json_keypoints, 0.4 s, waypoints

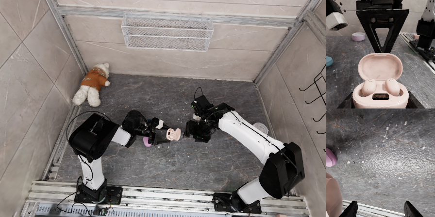R 250 -92 132, -1 30 -95, -11 -95 -30, 59. L 263 12 117, -10 -99 -9, -100 9 2, 59. Camera -84 40 869, 55 1 -83, 5 -100 3
{"right": {"points": [250.9, -128.5, 246.0, 254.1, -54.7, 143.5, 245.6, -129.8, 119.8]}, "left": {"points": [274.4, 131.3, 128.2, 223.6, 16.0, 117.9, 302.3, 8.6, 116.3]}}

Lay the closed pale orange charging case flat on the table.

{"right": {"points": [261.8, -69.8, 254.1, 265.6, 5.3, 152.4, 258.0, -70.1, 127.7]}, "left": {"points": [276.0, 132.1, 126.0, 230.6, 16.2, 115.8, 299.1, 10.0, 113.6]}}
